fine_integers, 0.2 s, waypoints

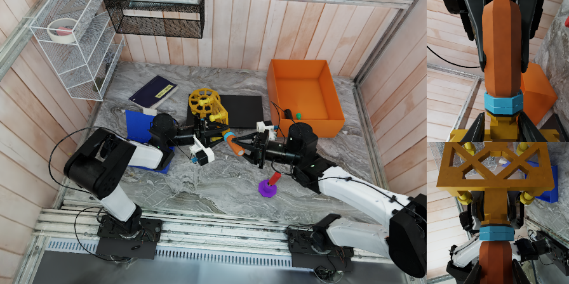R 215 -13 231, 24 96 -16, -24 -10 -96, 28. L 264 23 217, 16 -99 7, -22 -10 -97, 32. Camera -186 33 894, 52 3 -85, 7 -100 1
21498,-1339,23100,-16842,3931,-228,2840,26365,2340,21720,4142,-20618,22501,3173

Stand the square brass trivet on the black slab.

21304,-1421,23188,-16804,3830,-213,0,26435,2565,21403,4341,-20648,22314,3721
